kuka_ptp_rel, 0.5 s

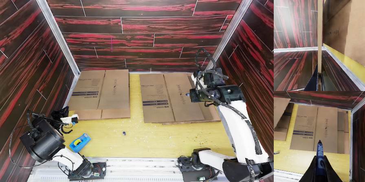R joints 3 68 83 -70 0 -1, 278 -282 295, 57 4 -82, 8 -100 1, 18. L joints 47 97 28 50 60 105, 339 457 129, 95 -25 -17, -17 1 -99, 5. Camera -120 35 874, 61 -3 -79, -6 -100 -1

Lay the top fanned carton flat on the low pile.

R: GRIP(0.0)
L: PTP_REL {A1 -0.34, A2 4.90, A3 -0.85, A4 -6.79, A5 -3.83, A6 4.72}
L: GRIP(18.8)
